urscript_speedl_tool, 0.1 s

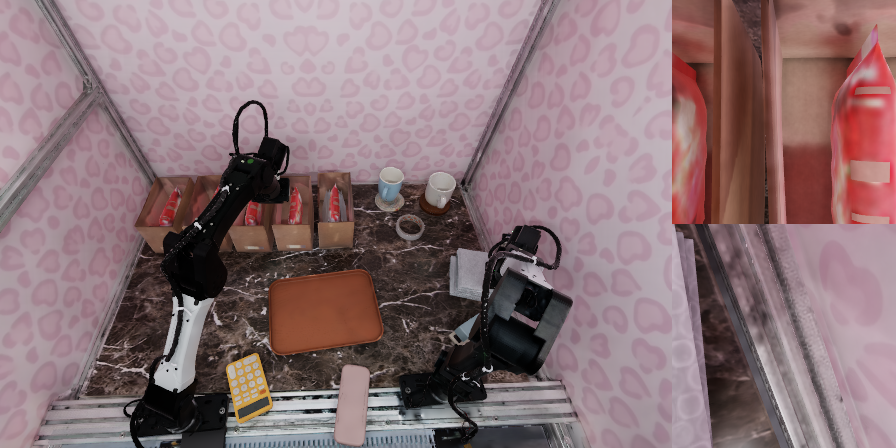R 476 803 417, 39 89 24, 90 -31 -29, 0. L -174 714 651, -1 88 48, 100 0 1, 20. Camera 881, 1 79 61, 100 -1 0

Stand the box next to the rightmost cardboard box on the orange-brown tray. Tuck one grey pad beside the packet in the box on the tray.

speedl(in_tool([-0.001, 0.002, -0.003, 0.00, 0.00, 0.00]), a=5) # right
rq_move(255) # right
speedl(in_tool([0.000, 0.000, 0.000, 0.00, 0.00, 0.00]), a=5) # left
rq_move(200) # left
